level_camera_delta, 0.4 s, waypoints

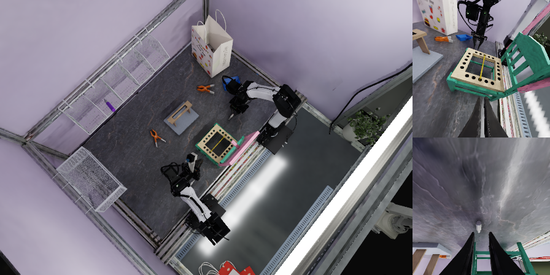R 174 1463 555, -19 95 -24, 75 -1 -66, 23. L -23 1337 244, 60 38 71, 80 -29 -52, 5. Camera 1498, 0 96 27, 100 0 0

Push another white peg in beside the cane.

R493514498501501501499 L481522468442455464507
